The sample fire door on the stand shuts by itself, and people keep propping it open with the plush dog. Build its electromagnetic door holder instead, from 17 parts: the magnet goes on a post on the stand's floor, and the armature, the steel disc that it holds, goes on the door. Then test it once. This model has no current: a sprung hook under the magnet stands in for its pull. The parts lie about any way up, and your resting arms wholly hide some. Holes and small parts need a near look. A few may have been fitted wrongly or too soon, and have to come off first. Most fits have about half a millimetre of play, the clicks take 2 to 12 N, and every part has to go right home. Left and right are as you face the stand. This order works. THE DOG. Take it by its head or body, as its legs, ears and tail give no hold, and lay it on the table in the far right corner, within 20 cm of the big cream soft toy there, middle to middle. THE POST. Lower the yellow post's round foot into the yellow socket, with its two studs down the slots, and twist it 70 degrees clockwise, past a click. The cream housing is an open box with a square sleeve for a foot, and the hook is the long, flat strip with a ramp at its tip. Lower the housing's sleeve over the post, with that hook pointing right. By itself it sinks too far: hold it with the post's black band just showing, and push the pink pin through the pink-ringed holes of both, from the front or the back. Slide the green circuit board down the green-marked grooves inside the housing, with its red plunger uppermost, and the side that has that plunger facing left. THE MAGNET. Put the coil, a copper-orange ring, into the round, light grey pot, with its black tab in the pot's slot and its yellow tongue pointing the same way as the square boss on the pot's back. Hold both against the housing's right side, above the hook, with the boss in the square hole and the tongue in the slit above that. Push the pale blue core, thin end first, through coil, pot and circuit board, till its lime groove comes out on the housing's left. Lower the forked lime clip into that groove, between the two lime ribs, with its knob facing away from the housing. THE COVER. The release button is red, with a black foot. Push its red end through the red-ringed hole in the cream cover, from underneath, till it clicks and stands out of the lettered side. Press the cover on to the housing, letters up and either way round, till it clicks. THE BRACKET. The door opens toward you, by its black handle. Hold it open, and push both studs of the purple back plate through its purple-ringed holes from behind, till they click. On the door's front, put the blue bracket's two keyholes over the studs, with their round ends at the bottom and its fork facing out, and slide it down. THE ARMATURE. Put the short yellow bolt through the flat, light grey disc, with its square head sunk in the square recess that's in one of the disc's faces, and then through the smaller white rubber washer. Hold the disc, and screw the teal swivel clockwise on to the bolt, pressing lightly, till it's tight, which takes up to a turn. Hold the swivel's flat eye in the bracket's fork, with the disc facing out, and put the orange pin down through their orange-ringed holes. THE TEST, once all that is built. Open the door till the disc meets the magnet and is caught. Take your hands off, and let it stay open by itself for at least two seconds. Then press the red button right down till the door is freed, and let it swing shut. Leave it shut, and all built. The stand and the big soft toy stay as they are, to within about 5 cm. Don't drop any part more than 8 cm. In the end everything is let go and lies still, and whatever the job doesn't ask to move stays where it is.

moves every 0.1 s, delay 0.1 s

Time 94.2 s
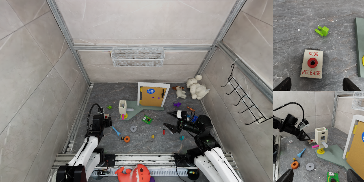C550 R545654328410508543543499590079 L438703353495564577600497509076

L523475463481481497500
L522477463481480498500
L521476465482479499500
L523475467482479499500
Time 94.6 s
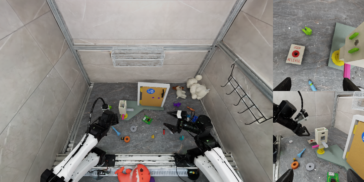C550 R545654328410508543543499590079 L453687348496570571598489516076

L524475469482479500500
L520481472482480500500
L515486474483482501500
L512492475483484502500
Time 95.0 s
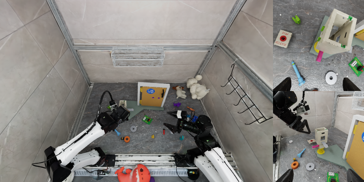C550 R545654328410508543543499590079 L470675342496579561595483528076

L502499478486487505500
L508500480486489504500
L513500481484489503500
L524496484483489502500
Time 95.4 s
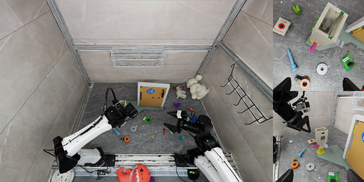C550 R545654328410508543543499590079 L477670340494584553590482540076

L514501484485491503500
L513507485484491503500
L515510485483490503500
L524508488483490502500
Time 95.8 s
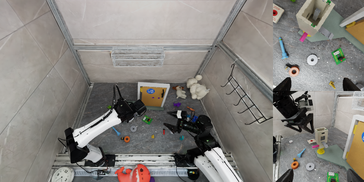C550 R545654328410508543543499590079 L488667339495589546585480548076

L527515494482489501500
L525521497481488501500
L519523498482488501500
L518527500483489501500
